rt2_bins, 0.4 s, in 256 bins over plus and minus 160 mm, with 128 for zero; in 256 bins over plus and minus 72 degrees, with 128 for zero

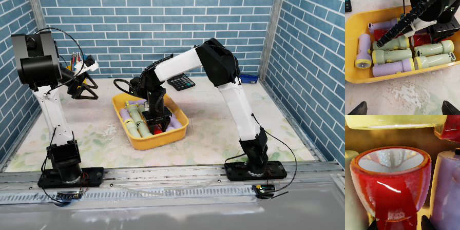R 210 21 28, -2 -2 -100, 36 -93 2, 43. L 271 255 182, 14 -77 -62, -98 -17 0, 80. Camera -596 13 664, 82 -5 -57, -6 -100 1

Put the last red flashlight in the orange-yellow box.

0 139 104 187 149 119 160 38 128 128 128 128 128 128 36
